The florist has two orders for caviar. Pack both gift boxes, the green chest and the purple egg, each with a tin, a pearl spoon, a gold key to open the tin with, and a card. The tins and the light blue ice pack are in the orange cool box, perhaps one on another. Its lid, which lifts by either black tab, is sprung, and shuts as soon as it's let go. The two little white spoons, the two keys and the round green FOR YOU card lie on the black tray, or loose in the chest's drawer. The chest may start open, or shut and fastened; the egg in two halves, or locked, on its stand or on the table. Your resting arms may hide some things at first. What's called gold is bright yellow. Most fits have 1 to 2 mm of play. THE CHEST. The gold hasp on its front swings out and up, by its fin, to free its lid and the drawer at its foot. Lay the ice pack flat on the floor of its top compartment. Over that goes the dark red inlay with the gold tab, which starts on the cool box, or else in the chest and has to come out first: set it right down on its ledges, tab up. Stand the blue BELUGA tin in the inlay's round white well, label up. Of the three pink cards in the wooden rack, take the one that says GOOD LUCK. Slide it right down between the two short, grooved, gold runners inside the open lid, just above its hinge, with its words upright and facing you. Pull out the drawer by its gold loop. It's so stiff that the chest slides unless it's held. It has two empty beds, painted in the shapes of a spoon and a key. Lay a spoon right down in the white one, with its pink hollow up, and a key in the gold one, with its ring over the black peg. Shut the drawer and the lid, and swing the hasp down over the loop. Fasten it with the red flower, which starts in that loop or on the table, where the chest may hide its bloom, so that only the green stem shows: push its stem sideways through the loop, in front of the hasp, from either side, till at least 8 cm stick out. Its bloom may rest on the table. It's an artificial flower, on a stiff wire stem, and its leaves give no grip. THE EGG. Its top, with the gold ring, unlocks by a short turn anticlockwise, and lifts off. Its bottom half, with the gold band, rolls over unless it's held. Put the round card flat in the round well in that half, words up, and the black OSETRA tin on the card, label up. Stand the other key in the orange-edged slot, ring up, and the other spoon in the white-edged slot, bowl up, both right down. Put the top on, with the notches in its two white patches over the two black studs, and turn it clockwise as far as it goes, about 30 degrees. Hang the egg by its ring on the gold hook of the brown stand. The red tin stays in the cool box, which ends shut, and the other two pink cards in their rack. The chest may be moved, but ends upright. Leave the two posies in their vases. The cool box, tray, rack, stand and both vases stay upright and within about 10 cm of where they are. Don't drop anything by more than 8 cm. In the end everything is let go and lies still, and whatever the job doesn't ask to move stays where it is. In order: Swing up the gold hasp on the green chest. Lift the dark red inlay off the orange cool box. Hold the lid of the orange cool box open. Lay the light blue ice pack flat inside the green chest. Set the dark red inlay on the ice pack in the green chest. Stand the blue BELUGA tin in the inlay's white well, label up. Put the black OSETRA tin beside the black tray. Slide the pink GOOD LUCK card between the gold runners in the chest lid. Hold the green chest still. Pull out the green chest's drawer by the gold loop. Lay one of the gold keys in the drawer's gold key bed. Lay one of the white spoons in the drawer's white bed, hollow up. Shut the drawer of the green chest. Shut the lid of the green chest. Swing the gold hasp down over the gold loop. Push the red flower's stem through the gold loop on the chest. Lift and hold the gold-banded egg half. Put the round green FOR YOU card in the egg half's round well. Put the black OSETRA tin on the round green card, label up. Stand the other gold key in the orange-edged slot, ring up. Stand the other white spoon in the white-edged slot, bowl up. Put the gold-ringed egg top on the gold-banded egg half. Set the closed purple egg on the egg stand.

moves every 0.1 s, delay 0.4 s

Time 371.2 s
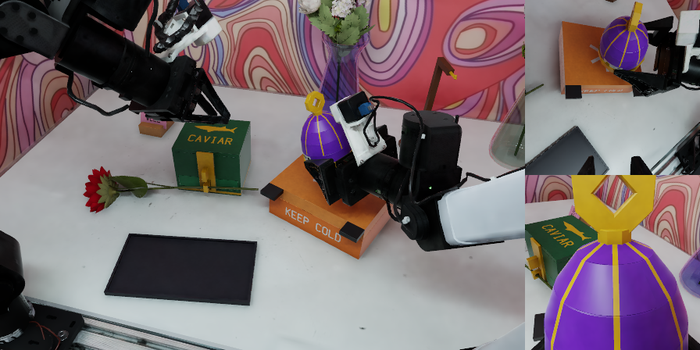C539 R523605391447522582581484556080 L482581373568568528566461436021

R527488521507505506490
R532488525507506506490
R527488522507506505490
R527487521508506505490
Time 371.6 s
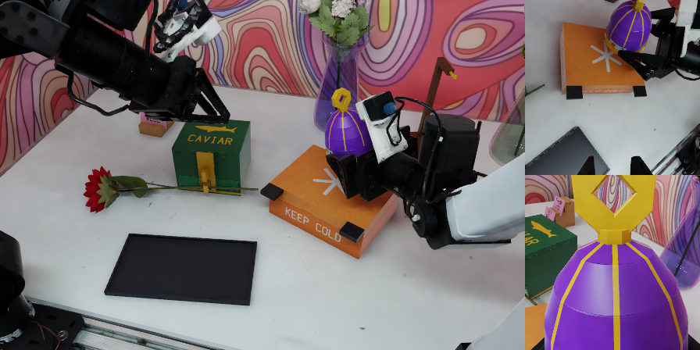C539 R533607396454520586586487549080 L482581374568568528566461436021

R529488522508506505490
R535491525507507506490
R529491521507506505490
R529492520507506504490
